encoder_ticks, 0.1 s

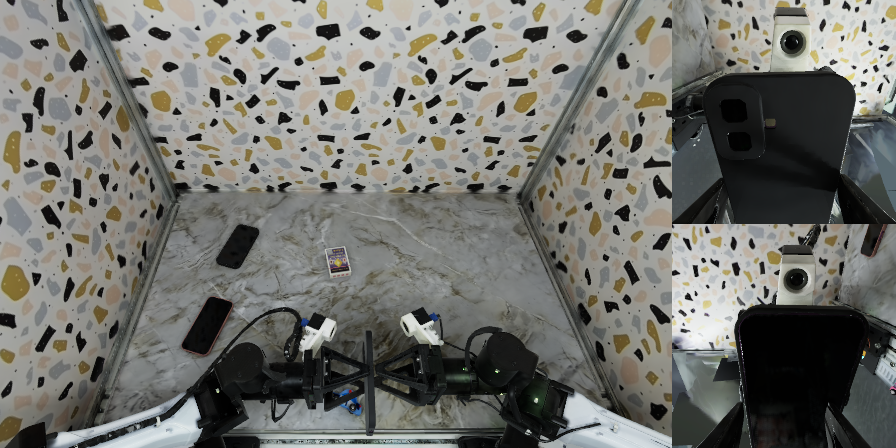R joints 57 37 22 13 -33 89, 72 -25 267, 2 100 -4, 1 -4 -100, 57. L joints -59 43 15 31 31 -93, 69 13 257, 0 -100 5, 2 5 100, 74. Camera -138 62 889, 65 -1 -76, 0 -100 1
2700,2468,2296,2191,1677,3061,57,1379,2539,2219,2404,2398,986,74

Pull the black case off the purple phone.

2730,2461,2294,2168,1735,3056,56,1379,2539,2219,2404,2398,986,60
